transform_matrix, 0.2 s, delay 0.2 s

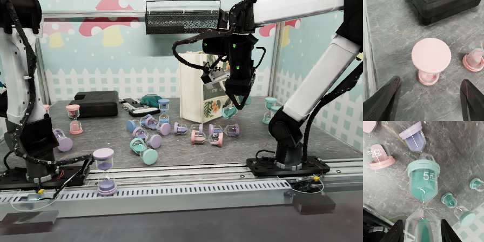R 157 -220 144, 30 -19 -93, 81 -47 36, 41. L 276 436 90, 82 -36 -43, -40 -92 1, 63. Camera -560 28 346, 94 -9 -34, -9 -100 0
right matrix: 0.502 0.810 0.303 0.157 0.865 -0.465 -0.190 -0.220 -0.012 0.357 -0.934 0.144; gripper: 0.041
left matrix: 0.402 -0.399 0.824 0.276 -0.165 -0.917 -0.363 0.436 0.901 0.010 -0.434 0.090; gripper: 0.063

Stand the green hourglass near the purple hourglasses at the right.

right matrix: 0.244 0.958 0.150 0.144 0.911 -0.174 -0.373 -0.283 -0.331 0.228 -0.916 0.150; gripper: 0.000
left matrix: 0.401 -0.399 0.824 0.276 -0.163 -0.917 -0.365 0.436 0.901 0.012 -0.433 0.090; gripper: 0.064
